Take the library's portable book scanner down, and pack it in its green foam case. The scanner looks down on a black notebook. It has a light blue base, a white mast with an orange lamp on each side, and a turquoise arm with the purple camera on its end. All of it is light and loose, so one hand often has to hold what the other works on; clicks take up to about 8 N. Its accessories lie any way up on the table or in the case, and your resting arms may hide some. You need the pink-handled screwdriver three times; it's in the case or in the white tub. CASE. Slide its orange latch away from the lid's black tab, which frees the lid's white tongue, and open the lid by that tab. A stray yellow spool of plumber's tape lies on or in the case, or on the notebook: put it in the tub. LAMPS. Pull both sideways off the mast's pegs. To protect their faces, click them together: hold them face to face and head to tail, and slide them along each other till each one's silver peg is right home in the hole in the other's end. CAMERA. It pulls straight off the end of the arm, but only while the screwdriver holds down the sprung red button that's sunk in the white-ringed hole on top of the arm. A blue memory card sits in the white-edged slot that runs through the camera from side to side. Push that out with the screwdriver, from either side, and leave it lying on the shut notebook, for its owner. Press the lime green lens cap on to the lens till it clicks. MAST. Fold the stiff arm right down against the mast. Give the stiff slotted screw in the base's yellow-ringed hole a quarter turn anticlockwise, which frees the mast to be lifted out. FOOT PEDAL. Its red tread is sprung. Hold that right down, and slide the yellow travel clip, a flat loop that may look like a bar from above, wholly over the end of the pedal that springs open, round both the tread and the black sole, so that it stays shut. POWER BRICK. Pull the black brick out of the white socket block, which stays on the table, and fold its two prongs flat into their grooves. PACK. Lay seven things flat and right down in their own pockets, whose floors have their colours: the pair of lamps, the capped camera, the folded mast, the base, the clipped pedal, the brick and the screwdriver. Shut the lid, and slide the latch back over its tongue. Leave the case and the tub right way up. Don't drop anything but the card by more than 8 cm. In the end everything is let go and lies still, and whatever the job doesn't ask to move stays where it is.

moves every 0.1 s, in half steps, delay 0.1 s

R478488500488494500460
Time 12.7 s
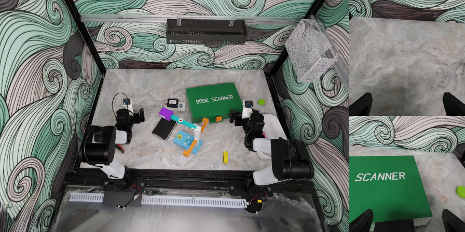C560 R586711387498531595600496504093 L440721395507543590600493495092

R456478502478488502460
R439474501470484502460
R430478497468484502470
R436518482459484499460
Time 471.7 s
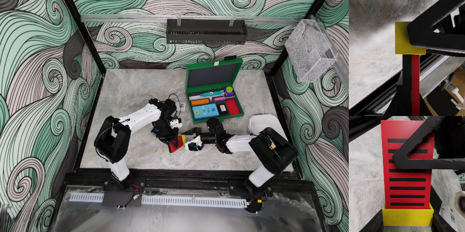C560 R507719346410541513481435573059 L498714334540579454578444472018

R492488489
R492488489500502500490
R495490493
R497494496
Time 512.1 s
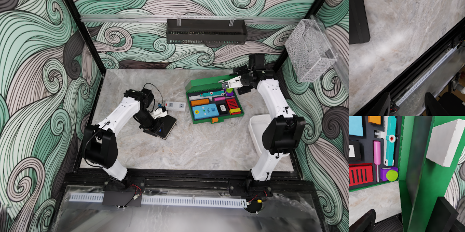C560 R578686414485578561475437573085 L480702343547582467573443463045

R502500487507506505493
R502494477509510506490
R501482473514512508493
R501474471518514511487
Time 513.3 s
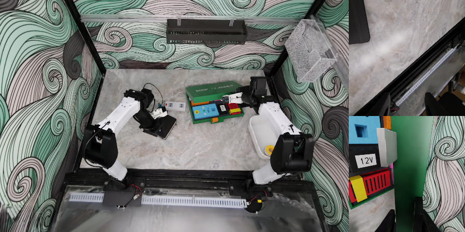C560 R579695399485569571487427567033 L480702343547582467573443463045

R508478486529512505488
R509484482529512505488
R508490478527512505490
R508494476526512507490
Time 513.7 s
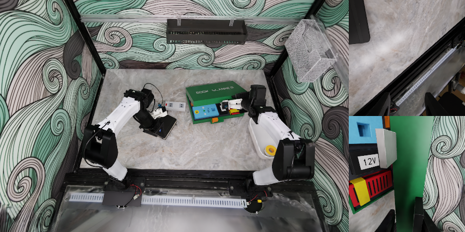C560 R580700396486561578488421560033 L480702343547582467573443463045

R510498476523512506490
R506502477521512506490
R504506477520512507490
R504512477520512507490
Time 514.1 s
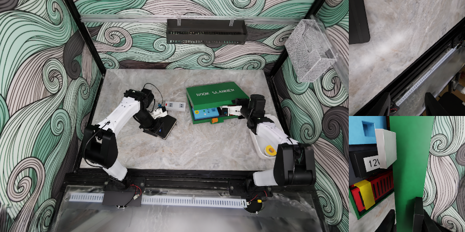C560 R580704392487553584490415552033 L480702343547582467573443463045

R508518476518512507490
R510522478518514507490
R510526480515514505490
R511534482515514505490
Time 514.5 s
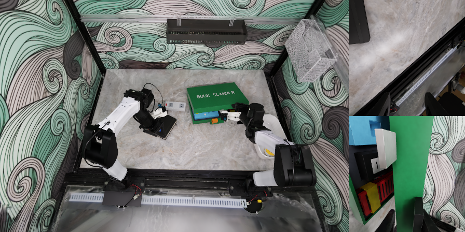C560 R581709389488544589493410544033 L480702343547582467573443463045

R511542484513514506490
R510542488511514504500
R505512505519512505500
R499478518525508503500
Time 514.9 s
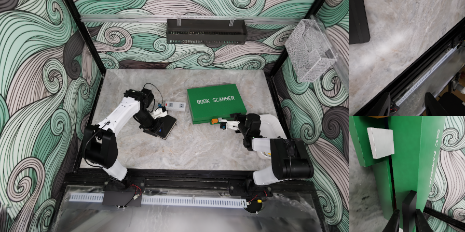C560 R582723382491548587495412548021 L480702343547582467573443463045

R500500500500500500500
R500500500500500500500
hold
R496498501
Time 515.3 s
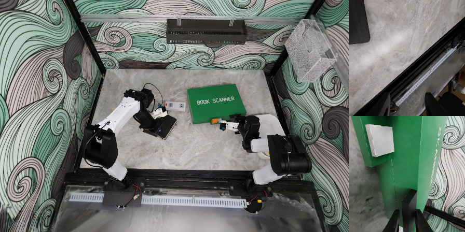C560 R583724382493546588496411546021 L480702343547582467573443463045

hold
R501494486500500500508
R506488468500502500508
R508460454500502500496
R509428451504500499492
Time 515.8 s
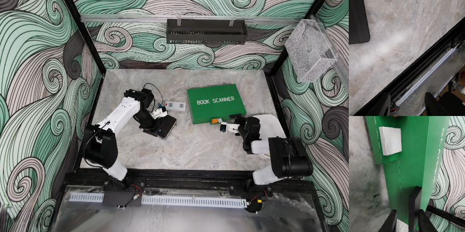C560 R583724379493548587495412548027 L480702343547582467573443463045

R493410471502506512492
R474418482496512523500
R460452495487520537500
R456466502484526544500
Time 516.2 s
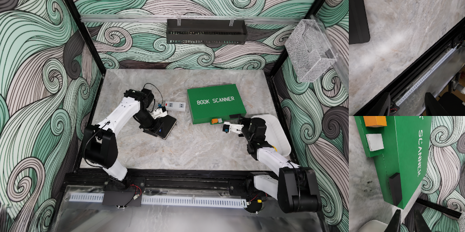C560 R582712373492546588501412547018 L480702343547582467573443463045

R462476505484532548494
R467472508489538549494
R466468514491540550500
R464468517493540552500
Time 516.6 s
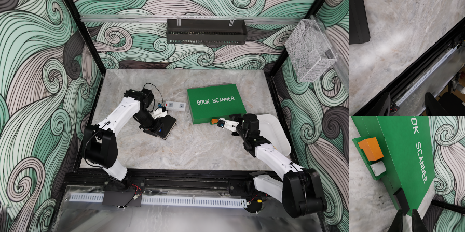C560 R574711372491555583522420555012 L480702343547582467573443463045

R464472517493540552500
R463472517496540554500
R459474518496540554500
R459474520498540553500
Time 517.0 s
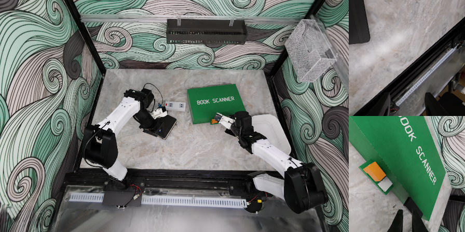C560 R567712372492561579547433557012 L480702343547582467573443463045

R457474522498540553488
R455476523498540553488
R453478523498540553500
R451480523500540555500
